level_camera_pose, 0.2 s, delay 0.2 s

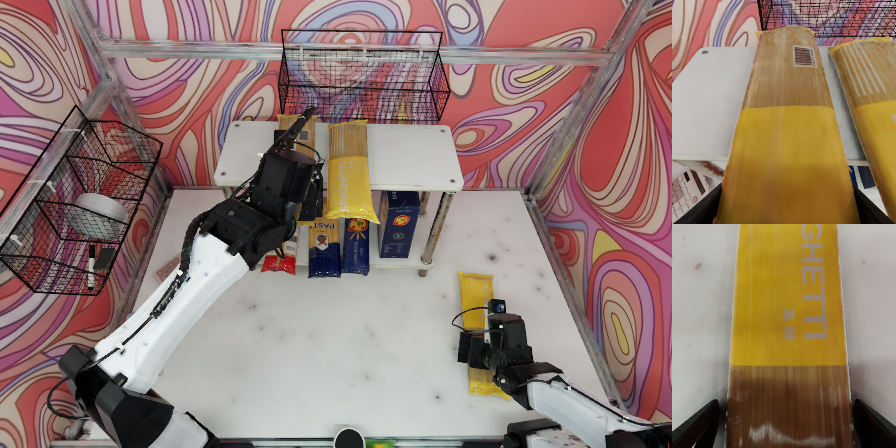R 348 877 356, 8 79 60, 99 1 -13, 93. L -80 521 511, 0 50 87, 100 2 -1, 76. Camera 891, 1 78 63, 100 -1 0
R587719339508579560599501487093 L480630378500550587600502499076

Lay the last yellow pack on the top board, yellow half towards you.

R587722339508580560599501487058 L481637379503554584600500496057
